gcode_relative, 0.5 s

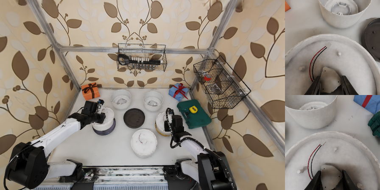R 311 -271 80, 76 7 -64, 9 -100 0, 36. L 331 206 135, 57 -15 -81, -27 -96 -1, 36. Camera -117 -52 863, 66 -3 -75, -3 -100 2

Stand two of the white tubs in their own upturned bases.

T1 G91 G1 X0.0 Y0.0 Z0.0 A0.0 B0.0 C0.0 S19.6
T2 G91 G1 X-1.6 Y1.0 Z1.0 A0.0 B0.0 C0.0 S20.4
